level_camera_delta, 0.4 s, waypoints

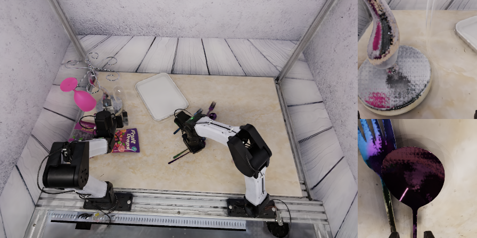R 67 899 368, 0 100 -1, 51 -1 -86, 21. L -324 824 527, -13 42 90, 99 6 11, 93. Camera 927, 0 86 51, 100 0 0

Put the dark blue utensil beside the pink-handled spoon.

R503525500500500500499
